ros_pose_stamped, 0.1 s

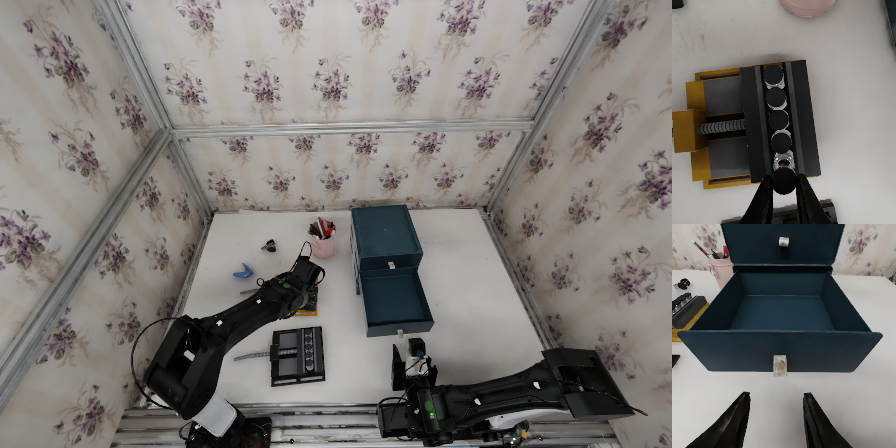R 152 -140 115, 94 4 -34, 4 -100 0, 41. L 331 126 81, 49 -4 -87, -14 -99 -3, 15. Camera -114 34 904, 66 -2 -75, -5 -100 -2
right_pose: {position: {x: 0.1516, y: -0.1402, z: 0.1152}, orientation: {x: -0.819, y: -0.013, z: -0.573, w: 0.012}}
right_gripper: {position: 0.0408}
left_pose: {position: {x: 0.3307, y: 0.1260, z: 0.0813}, orientation: {x: 0.965, y: -0.071, z: 0.253, w: 0.004}}
left_gripper: {position: 0.0155}

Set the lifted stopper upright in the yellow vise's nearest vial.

right_pose: {position: {x: 0.1514, y: -0.1401, z: 0.1150}, orientation: {x: -0.820, y: -0.014, z: -0.572, w: 0.012}}
right_gripper: {position: 0.0421}
left_pose: {position: {x: 0.3309, y: 0.1260, z: 0.0731}, orientation: {x: 0.968, y: -0.072, z: 0.242, w: -0.003}}
left_gripper: {position: 0.0119}
